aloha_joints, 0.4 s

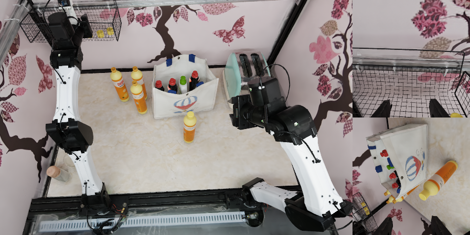R joints 24 65 95 -76 -1 105, 235 -199 361, 62 29 -73, -75 -5 -66, 46. L joints 5 124 140 -22 0 -1, 622 342 450, 99 6 -9, 6 -100 0, 43. Camera -136 -8 962, 50 -1 -87, -4 -100 -2
[0.083, 2.156, 2.450, -0.390, 0.007, -0.009, 0.48, 0.411, 1.128, 1.655, -1.335, -0.009, 1.826, 0.51]

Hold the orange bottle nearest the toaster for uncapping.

[0.085, 2.093, 2.409, -0.389, 0.008, -0.007, 0.49, 0.411, 1.128, 1.655, -1.335, -0.009, 1.826, 0.52]
